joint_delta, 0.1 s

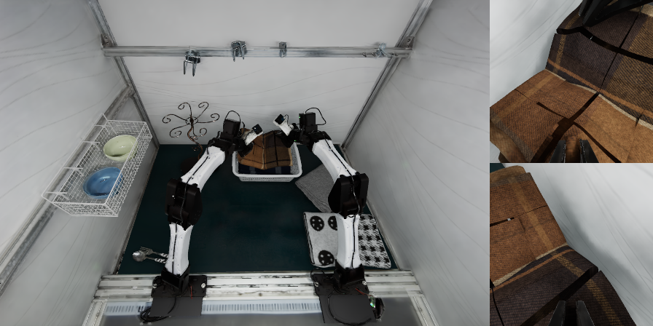R joints 11 130 125 -30 -24 -35, 600 -112 237, 66 55 -52, 74 -61 29, 9. L joints -23 123 116 -29 16 36, 538 27 238, 61 -56 -56, -79 -52 -34, 9. Camera -128 68 893, 64 -1 -77, -1 -100 1

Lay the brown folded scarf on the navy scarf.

R483574573461475464491 L490568546498466487491
